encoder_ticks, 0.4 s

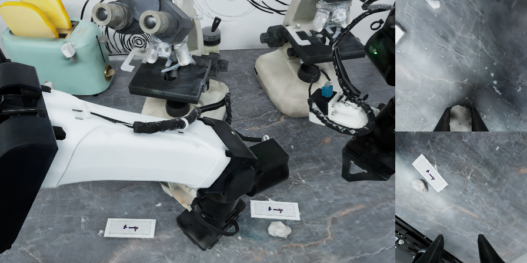R joints 7 73 61 -72 -6 -37, 218 -254 143, 11 12 -99, 71 -70 -1, 45. L joints -65 118 80 -56 -7 -108, 177 -13 14, 10 10 -99, 70 -72 -1, 22. Camera -59 3 553, 66 -1 -75, -4 -100 -2
2128,2880,2743,1230,1980,1622,45,1310,3389,2963,1414,1963,816,22

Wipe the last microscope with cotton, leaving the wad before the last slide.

2128,2880,2743,1230,1980,1622,45,1309,3348,3049,1282,1963,812,15
